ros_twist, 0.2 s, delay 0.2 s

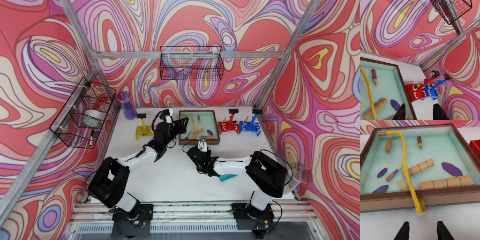R 332 -64 88, 89 -8 -45, -10 -99 -2, 30. L 398 33 260, 78 -62 -6, -40 -58 71, 27. Camera -122 58 885, 64 0 -77, -1 -100 -1

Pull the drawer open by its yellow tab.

right_twist: {linear: {x: 0.009, y: 0.003, z: -0.027}, angular: {x: 0.00, y: 0.04, z: 0.07}}
right_gripper: {position: 0.031}
left_twist: {linear: {x: 0.000, y: 0.000, z: 0.000}, angular: {x: 0.00, y: 0.00, z: 0.00}}
left_gripper: {position: 0.027}
